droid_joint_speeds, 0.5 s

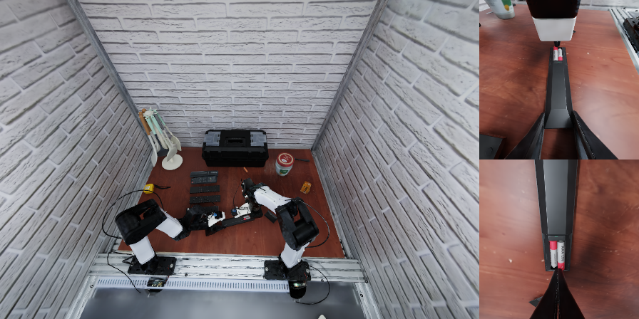R joints 31 98 59 -50 -4 -77, 246 -152 35, -3 7 -100, 96 28 -1, 0. L joints -44 103 21 46 23 17, 200 3 13, 23 -81 -54, -96 -27 0, 41. Camera -112 -102 932, 63 2 -77, 3 -100 -1

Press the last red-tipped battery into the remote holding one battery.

[-0.07, -0.02, -0.02, -0.01, 0.00, -0.08, 1.00, 0.00, 0.00, 0.00, 0.00, 0.00, 0.00, 0.68]
